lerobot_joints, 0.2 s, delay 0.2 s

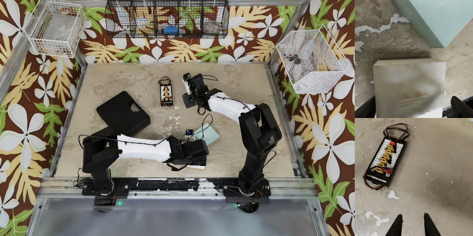R joints 31 103 71 -18 5 5, 410 -63 110, 58 26 -77, 42 -91 1, 30. L joints -78 103 65 -28 -11 -71, 121 -81 50, 25 -33 -91, -13 -94 31, 94. Camera -170 -22 928, 49 2 -87, 1 -100 -2
{"right_j1.pos": 31.4, "right_j2.pos": 103.4, "right_j3.pos": 71.1, "right_j4.pos": -17.7, "right_j5.pos": 4.9, "right_j6.pos": 4.9, "right_grip.pos": 32, "left_j1.pos": -77.6, "left_j2.pos": 103.4, "left_j3.pos": 64.7, "left_j4.pos": -28.1, "left_j5.pos": -10.7, "left_j6.pos": -70.6, "left_grip.pos": 100}

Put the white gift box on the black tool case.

{"right_j1.pos": 31.4, "right_j2.pos": 103.4, "right_j3.pos": 71.1, "right_j4.pos": -17.7, "right_j5.pos": 4.9, "right_j6.pos": 4.9, "right_grip.pos": 33, "left_j1.pos": -79.3, "left_j2.pos": 110.6, "left_j3.pos": 74.9, "left_j4.pos": -39.0, "left_j5.pos": -15.8, "left_j6.pos": -71.0, "left_grip.pos": 100}
